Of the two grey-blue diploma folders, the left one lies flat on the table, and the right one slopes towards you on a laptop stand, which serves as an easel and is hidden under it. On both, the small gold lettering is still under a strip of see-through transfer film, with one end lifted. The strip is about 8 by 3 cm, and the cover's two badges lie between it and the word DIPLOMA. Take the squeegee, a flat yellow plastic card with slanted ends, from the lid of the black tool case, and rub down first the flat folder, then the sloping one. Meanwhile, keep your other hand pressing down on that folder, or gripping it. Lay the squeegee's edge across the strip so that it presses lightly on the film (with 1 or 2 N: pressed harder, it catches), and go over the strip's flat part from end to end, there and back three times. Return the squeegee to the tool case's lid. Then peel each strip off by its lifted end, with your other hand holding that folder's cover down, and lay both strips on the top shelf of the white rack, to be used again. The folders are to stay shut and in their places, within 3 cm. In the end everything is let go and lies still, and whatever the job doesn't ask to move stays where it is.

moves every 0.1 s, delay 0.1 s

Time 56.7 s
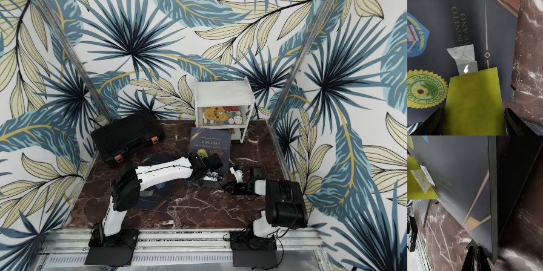C551 R530717337424559527564572524006 L497699348497590543478541412068

R507517488492503493500 L516507505
R507517488492503493500 L514506504500503499490
R507517488492503493500 L511506503
R506517488492503493500 L506505504
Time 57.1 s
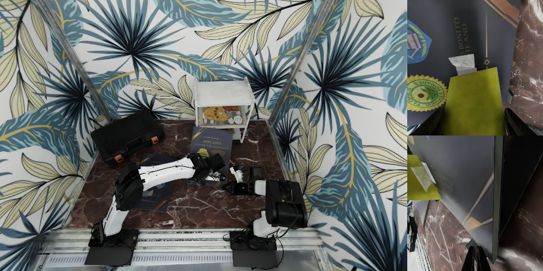C551 R530717337424559527564572524006 L500699348498590544477542412068

R507517488491503493500 L504505504500501500490
R507517488491503493500 L504505504
R507517488491503493500 L504506505
R507517488491503493500 L504507505
R507517488491503493500 L504507506
R507517488491503493500 L500500500
R507517488491503493500
R507517488491503493500
R506517488491503493500
R507517488491503493500
R507517488491503493500
R507517488491503493500
R507517488491503493500
R507517488491503493500
R507517488491503493500
R507517488491503493500
R507517488491503493500
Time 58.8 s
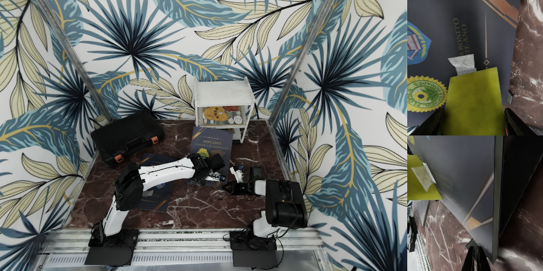C551 R530717337424559527564572525006 L500699348498590544476542412068

R507517488491503493500 L500498499
R507517488491503493500 L499497498
R506515488491503493500 L498494496
R506513489491503493500 L497490493
R504507490491503493500 L497489493
R504501491491503493500 L496488493
R506491494494502494500 L497489494
R506482500497501497500 L497490495
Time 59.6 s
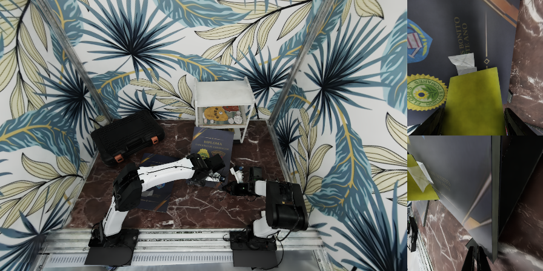C551 R530717335425561526566572521006 L500698348499590544476542413068

R516476509503499503509 L498492496
R525472516510497509509 L498492497
R528471523515495514515 L498492497
R522472522517492517510 L498492497
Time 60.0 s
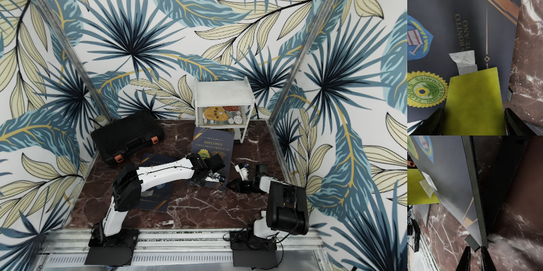C551 R537713338425560528566573519017 L500698347499590544476542413068

R510475525518490517518 L499493497
R503477529518491516513 L500494499
R497480528516492514516 L500496500
R496482527514495513509 L500498501
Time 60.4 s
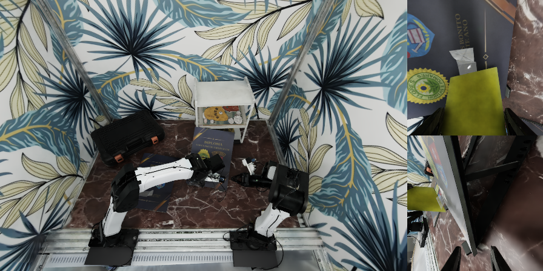C551 R543709347416546530554578532039 L499697346498590543476542412068

R496485520511496510508 L501498502
R496486515508497508500 L502498502
R496488510506498506500 L502498502
R496489507505499504500 L502498502
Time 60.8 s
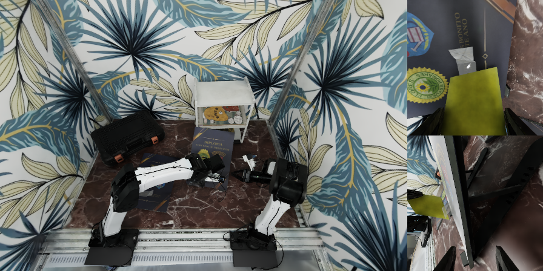C551 R543708352412537530547579540048 L499696346498590543476542412068

R495490504503499504500 L501499501
R495491504503499503500
R496492504503499503500
R496492503503499503500
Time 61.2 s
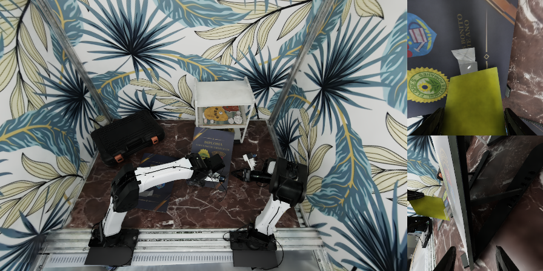C551 R543707353412536531546579541048 L499696346499590543477542412068

R497493503502499502500
R498494503
R499496503
R500497501
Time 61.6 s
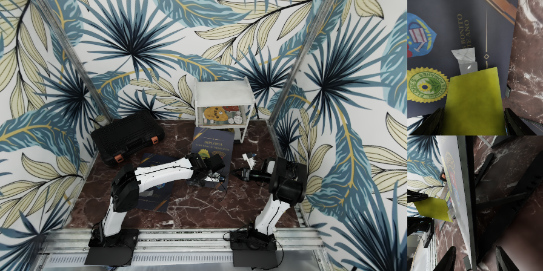C551 R542706353411533530544579543048 L499696346499590543477542412068

hold
hold
hold
R499500500
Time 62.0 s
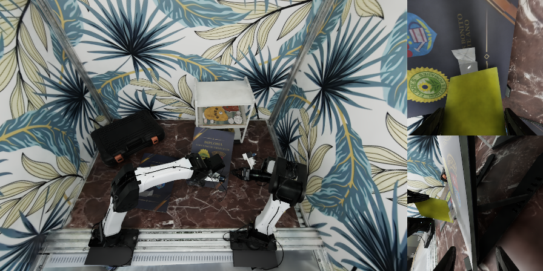C551 R542705353411533530544579543048 L499696346499590544477542412068

R497501501
R493502501501500501495
R489503501501499501495
R485505500501499502493
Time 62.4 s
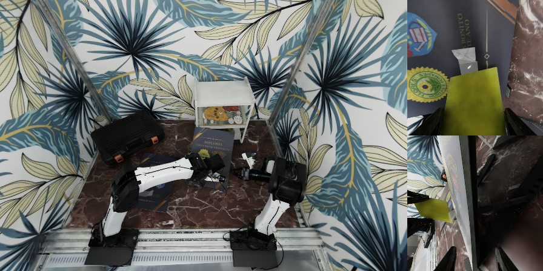C551 R541705354410533530543579543046 L499696346499590544477542412068

R483505501501499502495
R484504502501500502494
R486503504
R491501505
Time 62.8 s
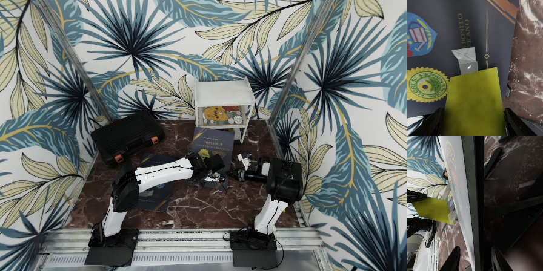C551 R535708353409531527540580544037 L499696346499590544477542412068

R494500505502501501500
R497500505502501501486
R499500503501501500486
R499501500501500500493
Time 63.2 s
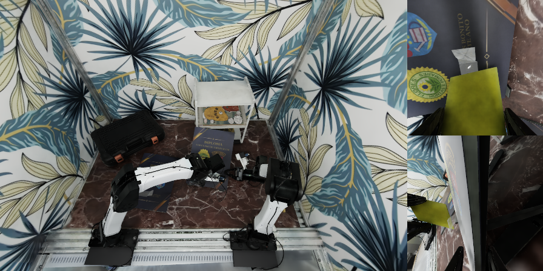C551 R533708355409530528540580545027 L499696346499590544477542412068

hold
R499501499
hold
R499501499500500500494
R499501499500500500494
R500501499
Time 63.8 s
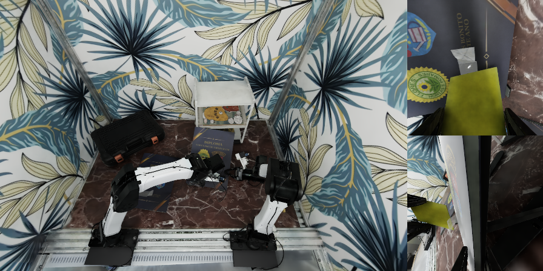C551 R533708355409530528540580545019 L499696346498590544477542412068

hold
hold
hold
R501508497497501497495
R503515496495502495495
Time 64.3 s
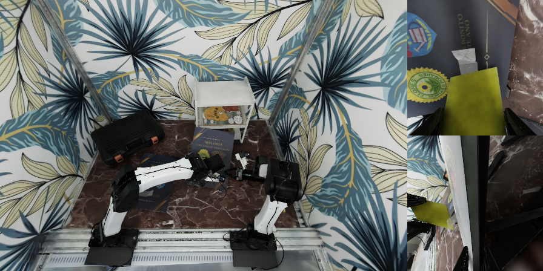C551 R533708355409530528540580545019 L499696346498590544477542412068

R503514496495502495500
R503514497494502494506
R503514497494502494500
R503514497494502494500
